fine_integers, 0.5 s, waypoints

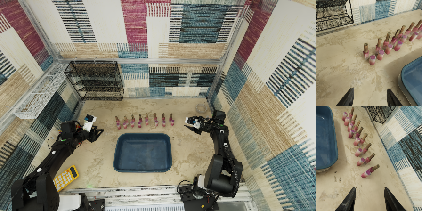R 336 -308 207, 64 63 -43, 75 -41 52, 44. L 384 241 166, 65 -53 -54, -61 -79 4, 50. Camera -116 -48 911, 65 -10 -75, -14 -99 2
33618,-30758,20703,-19876,-16525,-16216,4444,38367,24100,16569,23739,-7802,12709,4967

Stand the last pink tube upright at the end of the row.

33644,-30771,20722,-19870,-16547,-16236,4384,37518,24945,18056,23197,-8394,13092,4962
